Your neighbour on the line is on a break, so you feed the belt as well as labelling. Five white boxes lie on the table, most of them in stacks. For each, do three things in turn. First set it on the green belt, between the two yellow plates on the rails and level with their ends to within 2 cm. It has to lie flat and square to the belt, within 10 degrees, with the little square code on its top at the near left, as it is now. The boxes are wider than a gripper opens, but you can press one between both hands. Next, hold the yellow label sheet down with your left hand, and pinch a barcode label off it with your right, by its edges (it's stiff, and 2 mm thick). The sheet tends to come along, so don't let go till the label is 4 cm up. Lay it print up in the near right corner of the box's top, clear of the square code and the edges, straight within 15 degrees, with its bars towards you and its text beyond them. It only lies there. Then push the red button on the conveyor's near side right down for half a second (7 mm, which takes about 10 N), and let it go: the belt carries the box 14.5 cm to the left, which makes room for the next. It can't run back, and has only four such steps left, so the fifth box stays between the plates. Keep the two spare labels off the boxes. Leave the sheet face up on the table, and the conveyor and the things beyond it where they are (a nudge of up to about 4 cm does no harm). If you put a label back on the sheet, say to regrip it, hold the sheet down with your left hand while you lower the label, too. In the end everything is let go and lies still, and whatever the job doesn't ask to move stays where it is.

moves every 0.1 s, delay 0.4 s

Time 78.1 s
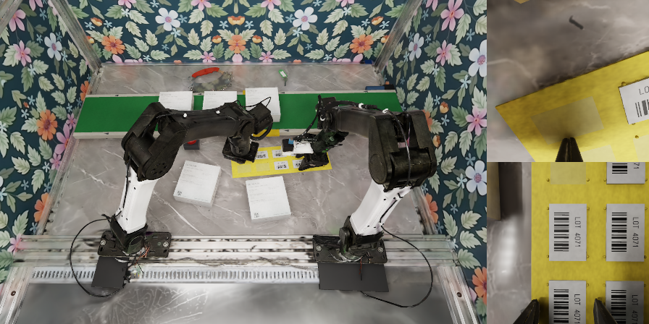C561 R545710360459591494491503600042 L496711362500600506596501472000

R500502500 L496507496
R500502500 L496506496
R501502500 L496506496
R500502500 L496507496
R500502500 L496506496
R500502500 L496506496
R501502500500500500489 L496506496
R501502500500500500489 L496507496
R501502498499500500486 L496506496
R501502498499500500491 L496506496
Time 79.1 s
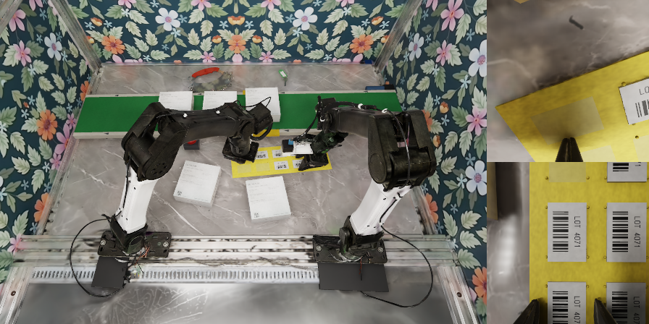C561 R545711360459591494491502600041 L496711362500600506596501472000

R501502498499500500494 L496506496
R501502499499500500495 L496506496
R501496499499500500495 L496507496
R500490499500500500505 L496507496
R500476499 L496506496
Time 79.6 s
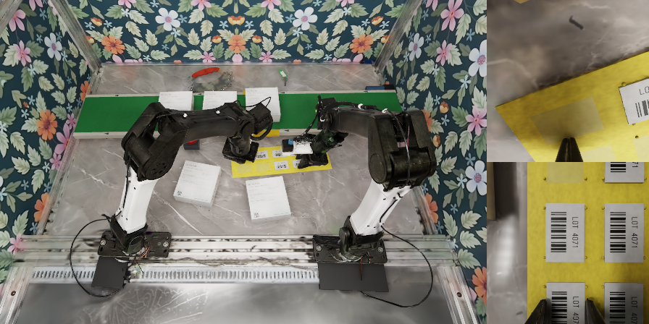C561 R545711360458591495491502600028 L496711362500600506596501472000

R500462499 L496506496
R500455500 L496506496
R500453500 L496506496
R500467498 L496506496
R501479496 L496507496
R500486497 L496506496
R500487500 L496506496
R499487503 L496506496
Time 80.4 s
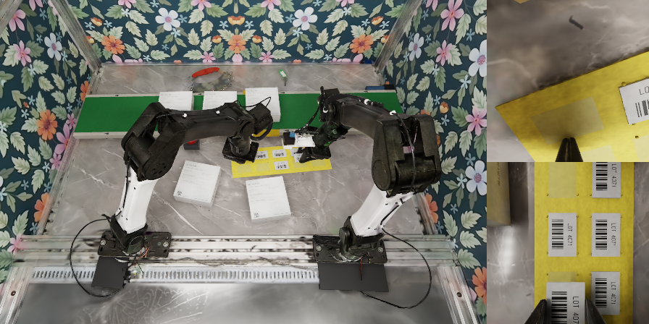C561 R545701361459591495491501600028 L496711362500600506596501472000

R499487504 L496506496
R499488504 L496506496
R499491503 L496506496
R500496501 L496507496
L496506496
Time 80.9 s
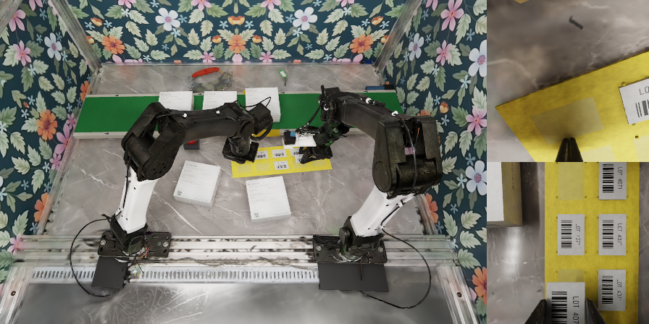C561 R545700360459591492491504600028 L496711362500600506596501472000

L496506496
L496506496
L496506496
R495495509 L498502498
R490489517 L500497500499500500500
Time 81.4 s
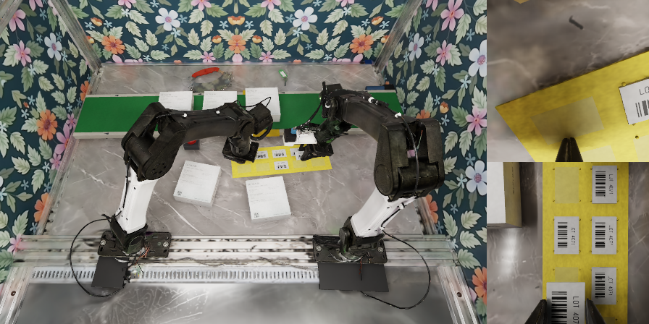C561 R545697360459591495491502600028 L496711362500600506596501472000

R482484531501500501500 L499485500
R475486538500501500500 L499474501
R470489546499503500500 L484463509
R466490552499504500500 L468456515501500499500
R466494557500505499500 L444456523502500498500
R466498557500505499500 L430455529504500497500
R470507550499505498500 L424464529504501498500
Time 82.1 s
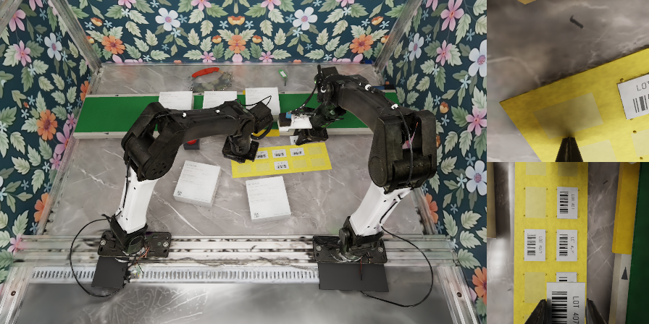C561 R540689373458591500490496599029 L496709362500600505596502471000

R475513544499504498500 L425475527503503498500
R483522530497504497500 L436486522502505499500
R488527521496503497500 L445492518502506498500
R494529511496502497500 L465496512502507497500
R496528507497502498500 L480498509503506496500
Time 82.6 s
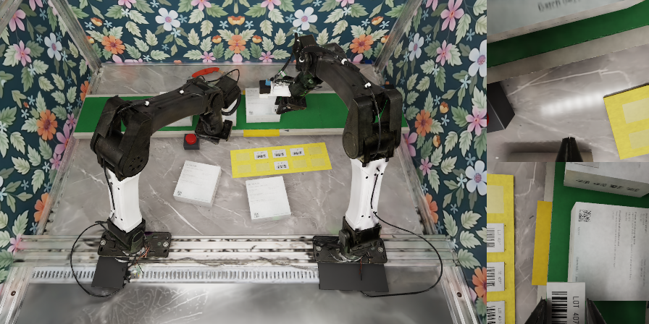C561 R526683398455589507493489599029 L473697374500600508597502476000

R498523504498501498500 L494495506504505496500
R498518504 L501492504504504496500
R498518502 L503490503504502496500
R498518502 L503489502503501496500
R498518502 L502489501503500496500
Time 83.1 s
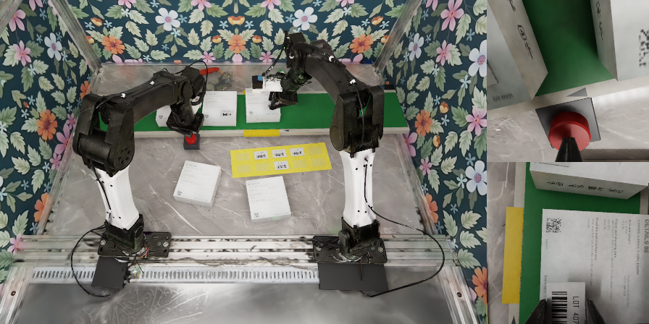C561 R522688405456590507495490599029 L453700381498600507596503473000

R498518502 L502489501503500496500
R499517501 L501490501503500497500
R500512500 L501492502
R500505501 L500496501
hold
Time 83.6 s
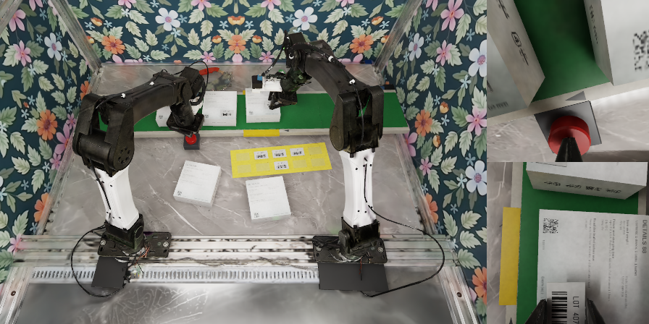C561 R522689405457590507495490599029 L454699381500600508596502472000

hold
hold
hold
hold
R499499501
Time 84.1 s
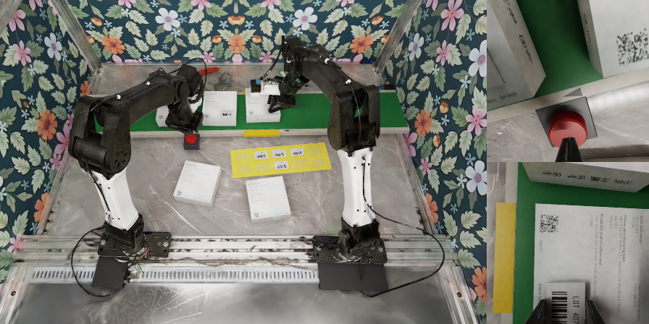C561 R522693405458591505496492600029 L454697382502599510596501472000

R497500501
R497500501500500500514
R498499501501500500508
R499498501501500500516
R500497501501500500509
R501488501501500500511
R503478501501500500505
R503474500500500500506
R505476498
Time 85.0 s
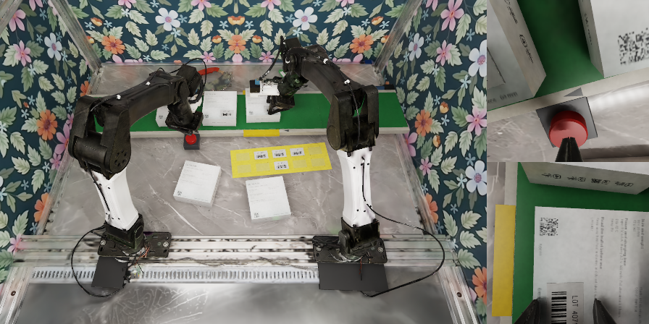C561 R521693405458591505495492600044 L454697382502600510596501472000

R506488494
R506498493496500499500
R505504493496500499500
R505504495497500499500
R504504496
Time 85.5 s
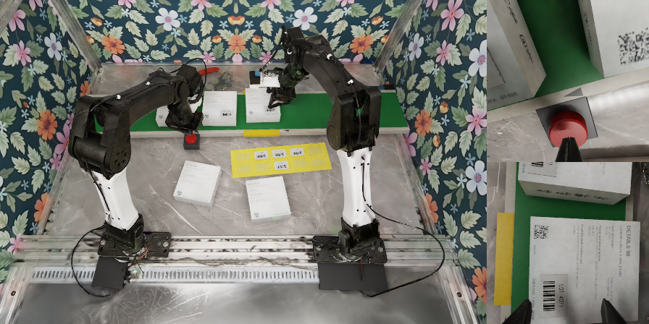C561 R521685407457590509496488599054 L454697382502600510596501472000

R504504496
R503503497
R502503497
R502503498
R501503499
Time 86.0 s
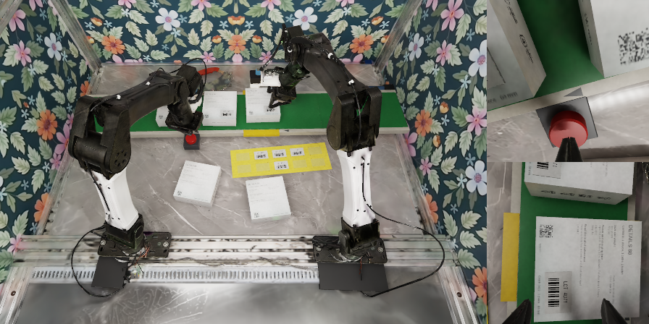C561 R521684406458590507496490599054 L454697382502600510596501472000

R501502500
hold
hold
hold
hold
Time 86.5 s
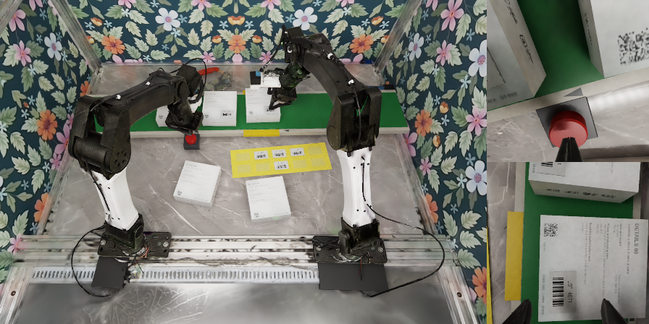C561 R522685405458591506496492600054 L454697382502600510596501472000

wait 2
L501507500
L501513500
L500518499
L500519499498500500500
L500518498497500501500
L499518496496500501500
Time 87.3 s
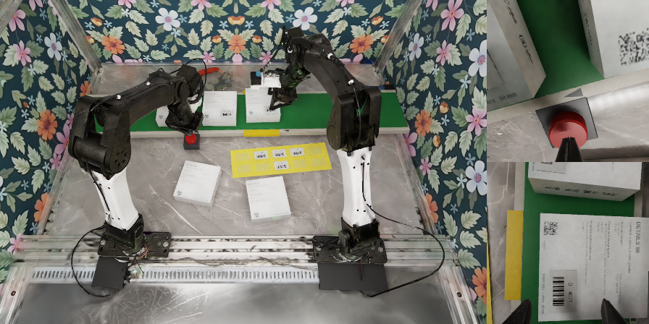C561 R522685405458591505496492600054 L454698381502599510596501472000

L498521492494500502500
L497525489492500503500
L496528486490500503500
L495532484488500504500
L494535481487500504500
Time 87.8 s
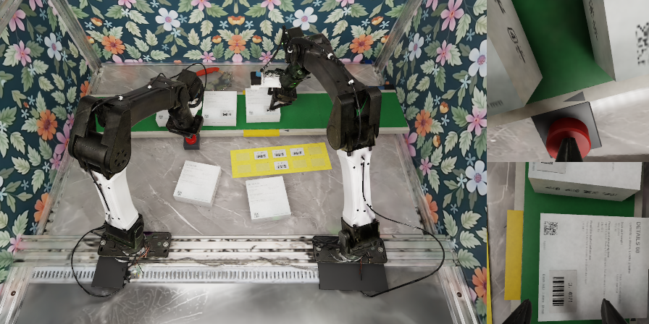C561 R522685405458591505496492600054 L454701381502599510596501472000

L493539478485500505500
L492541475484500505500
L491540473483500506500
L491540474483500506500
L491540474483500506500
L491540474483500506500
L491540474484500506500
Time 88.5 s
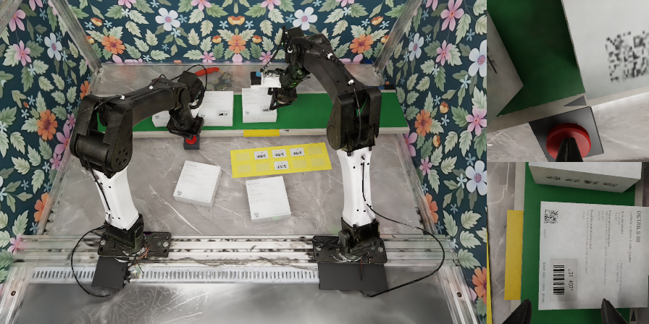C561 R522685405458591505496492600054 L454703381502600509596501472000

L491540474484500505500
L491540474484500506500
L491540473483500506500
L491540473483500506500
L491540474484500505500
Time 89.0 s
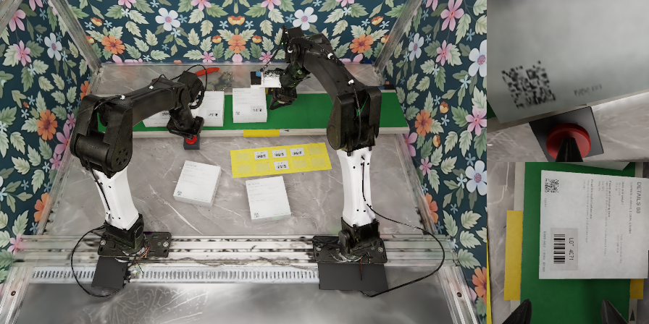C561 R522685405458591506496492600054 L454703381502600509596501472000

L491540474484500506500
L491540474484500506500
L491540473483500506500
L491540473483500505500
L491540474484500505500
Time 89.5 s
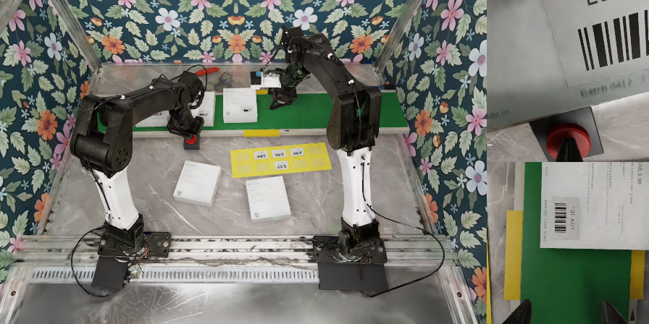C561 R522685405458591506496492600054 L454703381502600509596501472000

R502500489 L497512489493500503500
R505500478 L502484504501500500500
R509500460500499503500 L502473504
R510490451503499507500 L502463503
R510483444506497512500 L515468485501498499500
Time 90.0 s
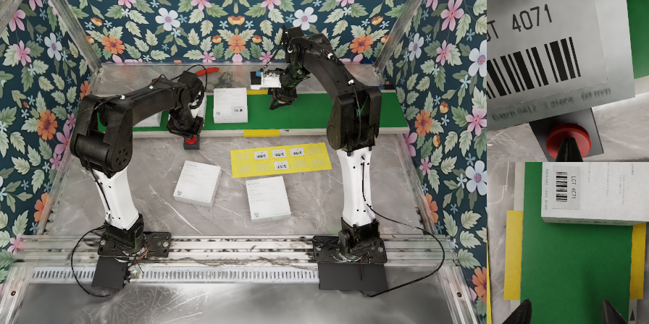C561 R522685405458591505496492600054 L454703381502600509596501472000

R510484442507497515500 L528474465502496498500
R511491439506496517500 L544482445506489494500
R510497436505495517500 L554490434510482490500
R509500435505494517500 L555496436514475488500
R509500434505494518500 L556498445517470486500
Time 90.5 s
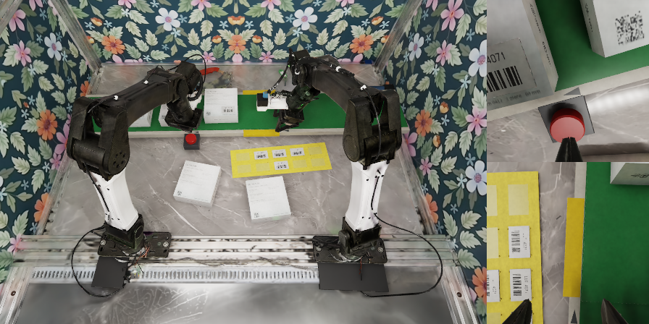C561 R527690384456590497495501600054 L456693381504599512596500472000

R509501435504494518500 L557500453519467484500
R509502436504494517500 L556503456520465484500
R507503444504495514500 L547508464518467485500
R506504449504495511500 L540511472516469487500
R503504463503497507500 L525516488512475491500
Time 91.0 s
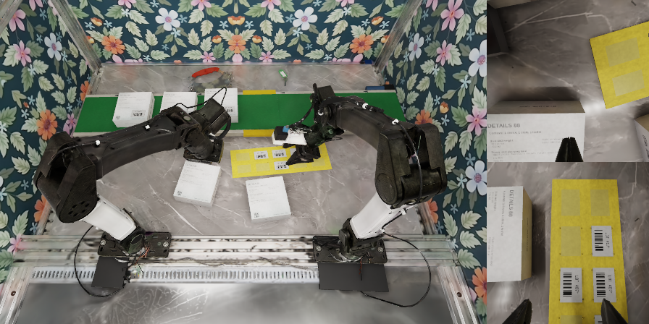C561 R533693354441580494491500600054 L476690350512596525598492483000

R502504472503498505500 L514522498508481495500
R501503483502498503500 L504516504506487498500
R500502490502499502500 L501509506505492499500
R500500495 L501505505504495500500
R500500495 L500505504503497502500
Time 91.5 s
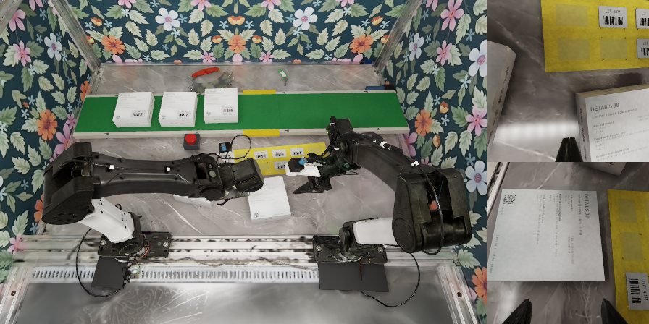C561 R536696334431572493487497599054 L494694332518589543597478505000

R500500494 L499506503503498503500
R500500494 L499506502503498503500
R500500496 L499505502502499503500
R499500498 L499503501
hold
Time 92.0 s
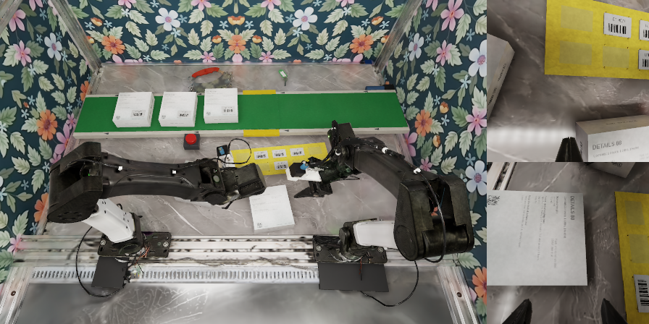C561 R536696332431572493486496599054 L494695333517587546596474513000

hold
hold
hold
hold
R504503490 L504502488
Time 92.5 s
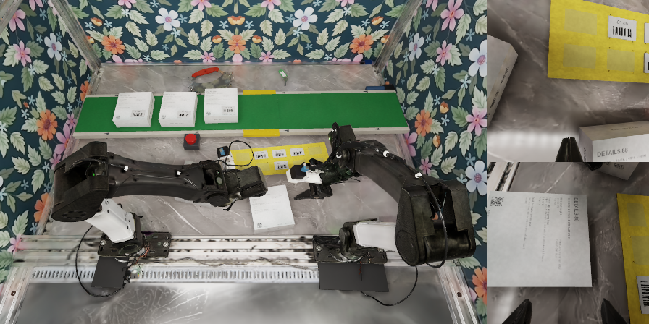C561 R536696331430571494486495599054 L494697334515586549596476513000

R509506479 L507503477
R509511476 L509507474
R507513478 L507510478
R502517486 L504513490500497500500
R500519493 L504515497500497499500
R498519499 L504517501501497499500
R497520502 L503520501
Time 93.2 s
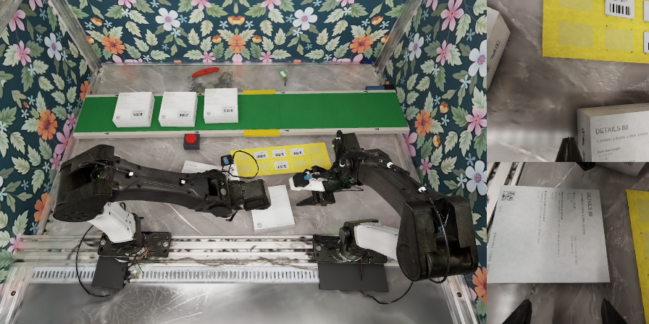C561 R538698326430571495487494599054 L496699327515586548597477511000

R495518503 L503520501
R493516504 L505517501
R492510504 L507510501
R492505504 L508505501
R493502504 L507501501
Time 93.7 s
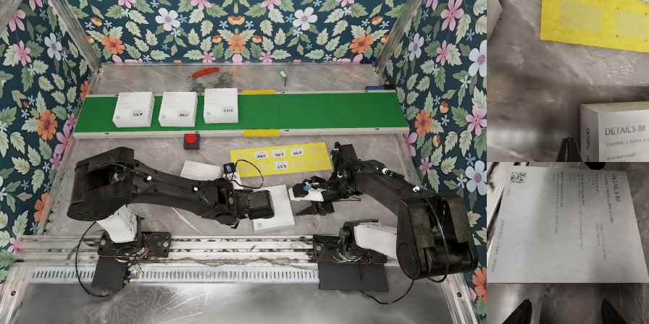C561 R538706322430571493486495599054 L498706325513586549597478513000

R494501503 L508498502
R494500502499502500500 L513495502500500497500
R495500501499501501500 L517494502500500494500
R494499500499500502500 L520492502501501493500
R493497499499500503500 L523490502501501491500
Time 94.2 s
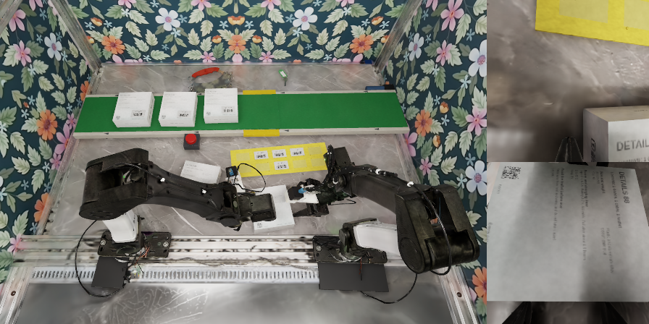C561 R535708322429570493485494599054 L499710325513586549597478514000

R490494499499499504500 L529487502501501488500
R489492498499499506500 L535483503501501485500
R490492499499499506500 L535483503501501486500
R491492499499499506500 L535483503501501486500
R491493498499498506500 L535483503501501485500
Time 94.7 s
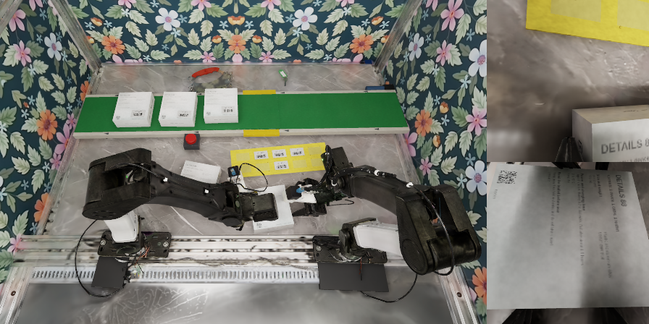C561 R533708322429570494485494599054 L501710325514586549596477514000

R491493498498498505500 L535483503501501485500
R491493498498498505500 L535483503501501485500
R491493498498498505500 L535483503501501485500
R491493498499498506500 L535483503501501485500
R491493499499498506500 L536483502501501485500
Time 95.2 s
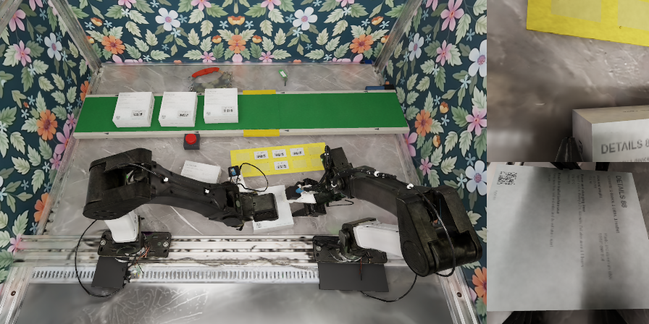C561 R533708322429570494486494599054 L501710326513586549597478513000

R490484504499498506500 L535477508501501485500
R490476508498498505500 L534471514501501485500
R489468518499498506500 L534464522501501485500
R489464526500498506500 L534458529501501484500
R489464532499499506500 L536452536501503483500
R489465535499499507500 L537448540501505482500
R489466543499500507500 L539449548501508481500
R490468548500500507500 L540450554501509481500
R489473554500500507500 L541455560501511482500
R489478556500500507500 L542460563502513483500
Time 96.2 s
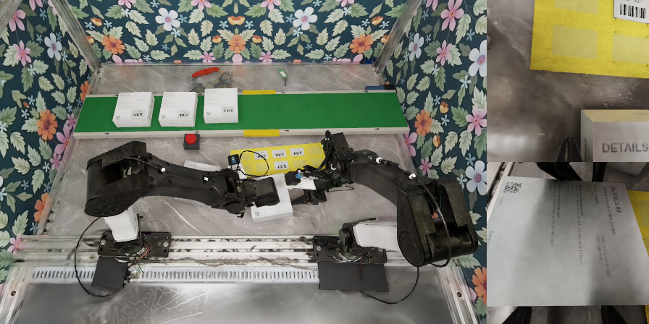C561 R533701330429571494487495599054 L499705334509586550597482515000

R489483556499499507500 L541470563502514485500
R489485556499499507500 L541478562502515486500
R488485556499499507500 L542479562502515486500
R487484557499499507500 L542478563502515486500
R486484557499499507500 L543477563502516486500
